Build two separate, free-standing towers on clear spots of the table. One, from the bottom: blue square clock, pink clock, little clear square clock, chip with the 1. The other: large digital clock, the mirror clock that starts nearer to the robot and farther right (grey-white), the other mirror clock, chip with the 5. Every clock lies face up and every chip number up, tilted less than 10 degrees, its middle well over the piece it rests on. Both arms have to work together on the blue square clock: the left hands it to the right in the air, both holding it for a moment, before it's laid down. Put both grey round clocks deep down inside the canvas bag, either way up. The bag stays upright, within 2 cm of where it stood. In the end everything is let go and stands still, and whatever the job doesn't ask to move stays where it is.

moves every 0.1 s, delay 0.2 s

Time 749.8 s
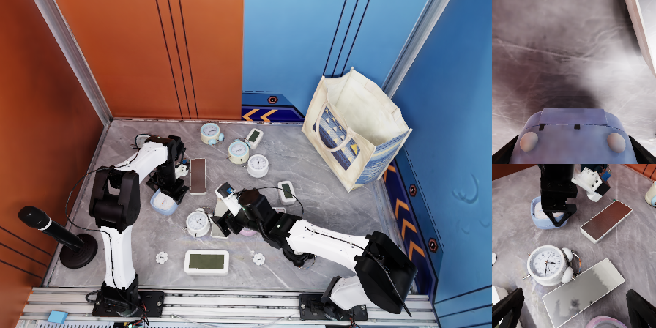C557 R491706341435556551561499579093 L441731368489598486590504457088

L545467477493429498490
L546475480493425498490
L546476486495425499490
L543476491498432499490
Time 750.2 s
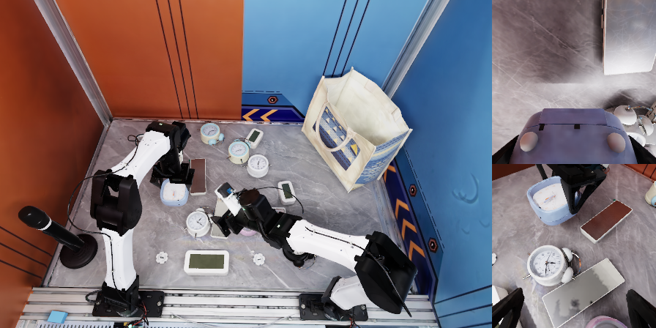C557 R491706341435556551561499579093 L450718367498599484600503508088

L540475493500439499490
L530478495501455499490
L522482498501468498490
L513488501501481498490
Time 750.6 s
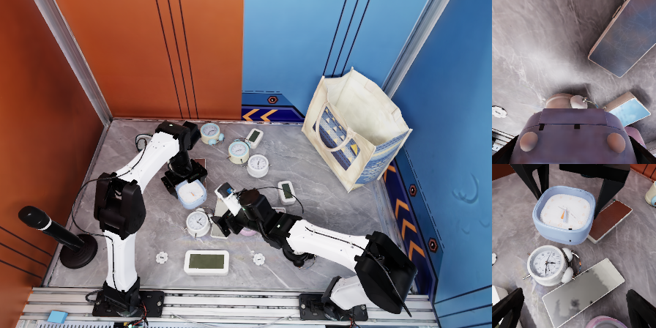C557 R491706341435556551561499579093 L461714363507598484576505565088

L509491502501489498490
L506491502502494499490
L506491501502498499490
L505491501
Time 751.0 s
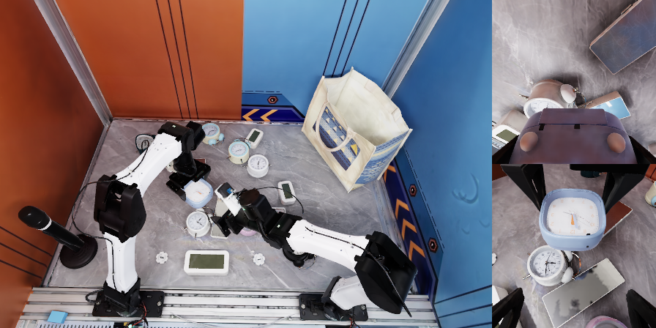C557 R491706341435556551561499579093 L465712362510598485561506579088

L504491502
L503492502
L502494500
L501496498
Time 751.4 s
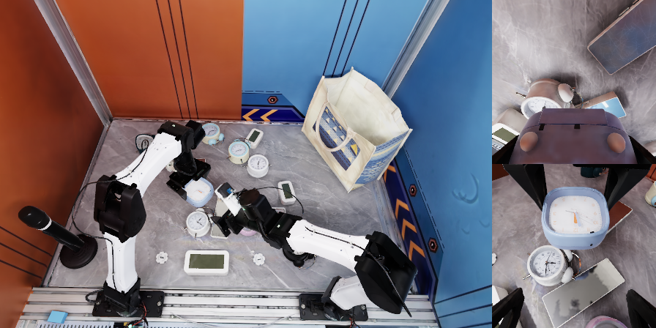C557 R491706341435556551561499579093 L465711363511598487559504581088

L501498497
L501499498
hold
hold
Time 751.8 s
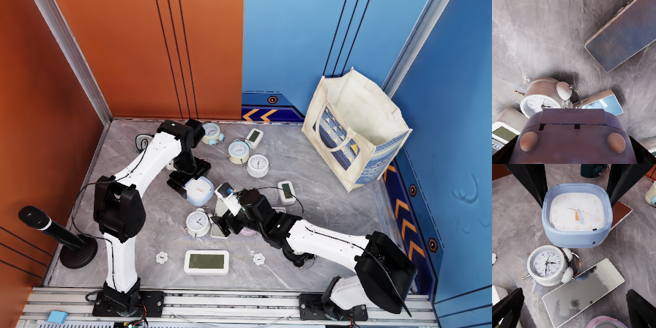C557 R491706341435556551561499579093 L465710363511599487559503581088

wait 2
R494499504501499502500
R489498508502499503500
R479501515502498504500
R471506522502498503500
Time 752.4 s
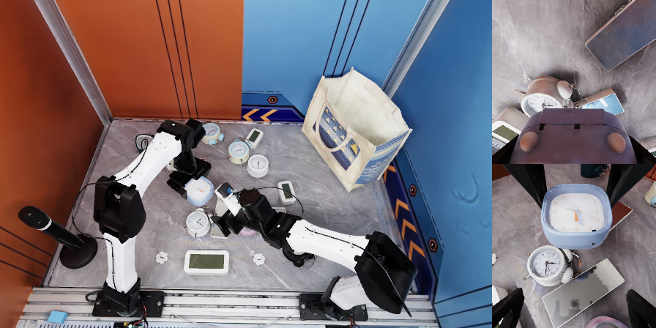C557 R491706342434555552561499579093 L466710363511598487559504580088

R470511523
R472511522
R477508518
R480506515500499501500
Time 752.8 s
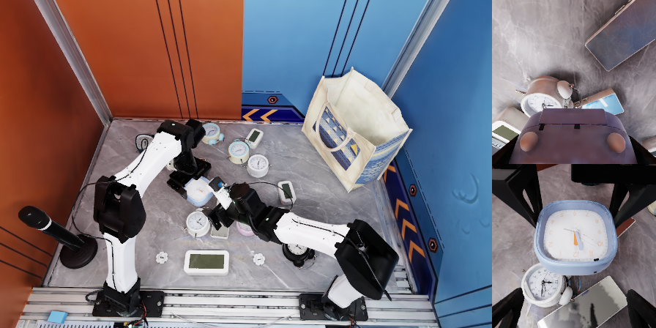C557 R483707348433553552561499579093 L466710363511598487559504580088

R482506513
R483506512
R485508510
R488509508
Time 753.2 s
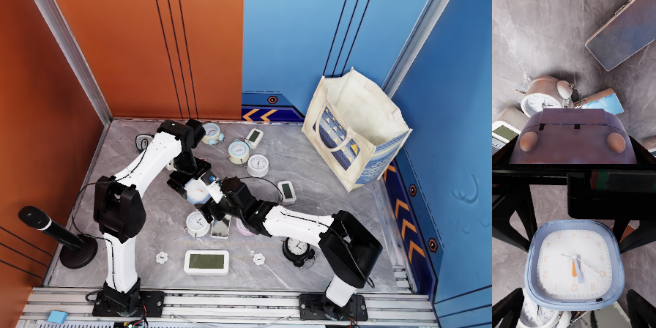C557 R477707353433552553561499579093 L466710363511598487559504580088

R492510504
R496512501
R499514499498499498500
R499514499498499498500
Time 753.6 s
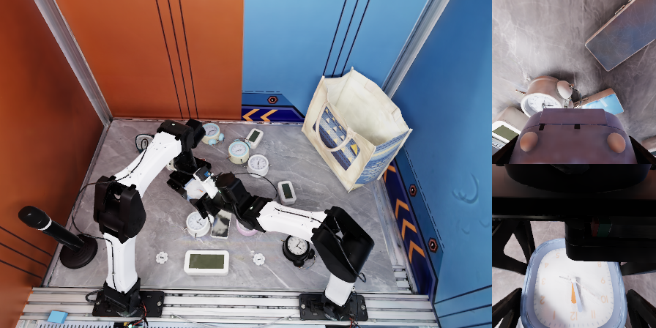C557 R473706356432550553561499579093 L466710363511598487559504580088

R499514499498499498500
R499514499498499498500
R499512499498499498460
R500507499499499499460
R500504499500499499460
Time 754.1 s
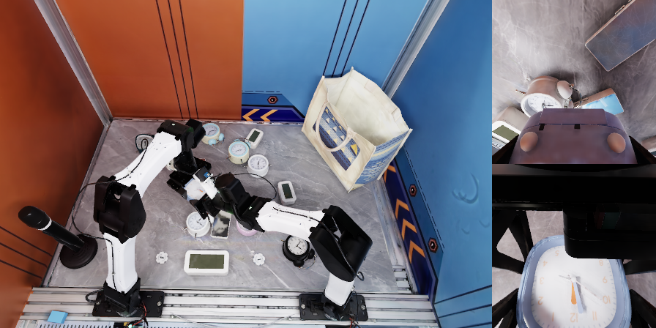C557 R473708356432552553561499579090 L466710363511599487559504580088

R500504499500499499460
R500504499500499499460
R500504499
R500504499
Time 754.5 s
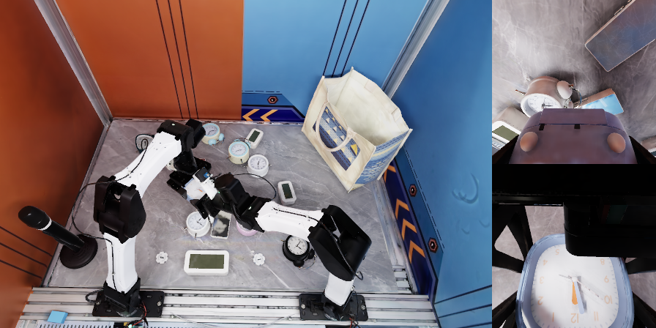C557 R473708356432552552561499579088 L466710363511599487559504580088

R501504499
R501503498
R501503498
R501503498
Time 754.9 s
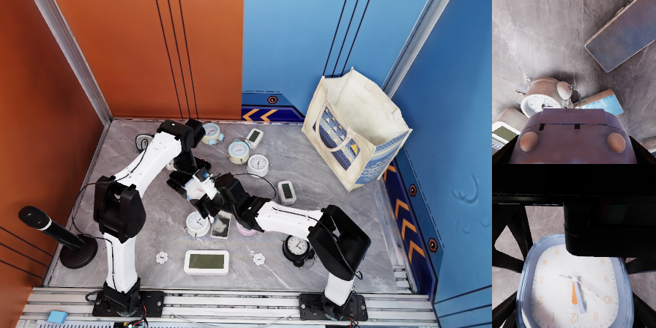C557 R473708356432551552561499579088 L465710363511599488559503581088

R501503498
R501503498
R501503498
R501503499
R501503499
R501503499
R501503499
R501503499 L500500499499500499514
R501503499 L500500499499500499507
R501503499 L500500498499500499506
R500497502
R498486505501503505490 L497501501
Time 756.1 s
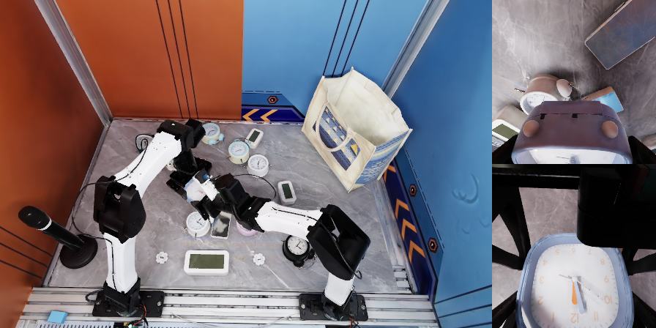C557 R474711355433554551559498581088 L466710362513598486559503580093

R497483505502503506490 L497502502
R496484505502502505490 L489500506502500504500
R497484505502502505490 L481498509502502505500
R497485504502502505490 L468494521505504507500
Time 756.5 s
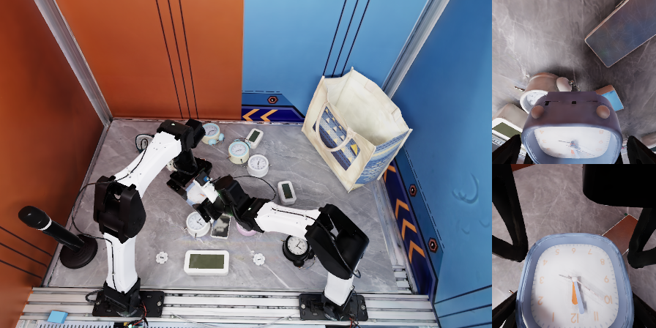C557 R474713355434556550559498581088 L466709362513598486560503580093

R497486504502502504490 L455492533507506509500
R498488503502501503490 L446496517511523511500
R499489502 L443504493512540514500
R499483501 L449508459511552515500
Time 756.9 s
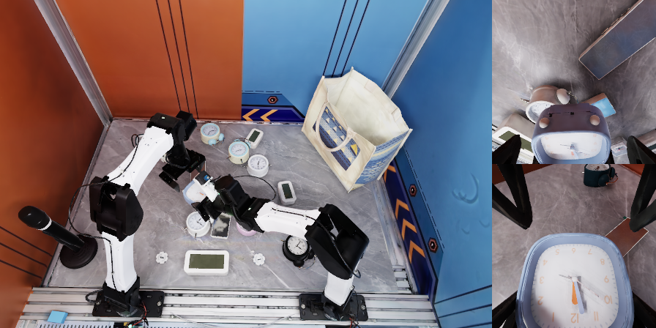C557 R474712355433555550560500580088 L459705369511599493563498578093

R499478500 L455497447515557511500
R519480498 L463492453516550507495
R537481498502500502490 L470496455511542505495
R560497497 L478503470506528505486
